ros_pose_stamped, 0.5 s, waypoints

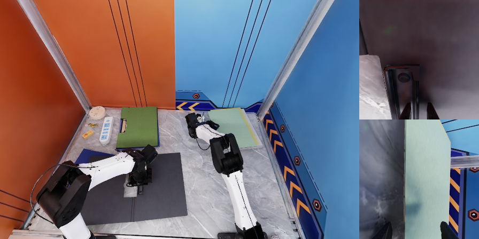R 557 -275 36, 47 -76 -44, 7 -46 88, 51. L 245 120 16, 0 0 -100, 9 -100 0, 17. Camera -56 -40 835, 65 -2 -76, -2 -100 1
right_pose: {position: {x: 0.5571, y: -0.2747, z: 0.0363}, orientation: {x: 0.834, y: 0.156, z: 0.189, w: 0.494}}
right_gripper: {position: 0.0513}
left_pose: {position: {x: 0.2445, y: 0.1201, z: 0.0164}, orientation: {x: -0.999, y: -0.045, z: 0.002, w: 0.002}}
left_gripper: {position: 0.0168}

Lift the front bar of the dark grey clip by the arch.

right_pose: {position: {x: 0.5581, y: -0.2744, z: 0.0368}, orientation: {x: 0.834, y: 0.153, z: 0.194, w: 0.494}}
right_gripper: {position: 0.0372}
left_pose: {position: {x: 0.2445, y: 0.1201, z: 0.0167}, orientation: {x: -0.999, y: -0.045, z: 0.002, w: 0.002}}
left_gripper: {position: 0.0028}
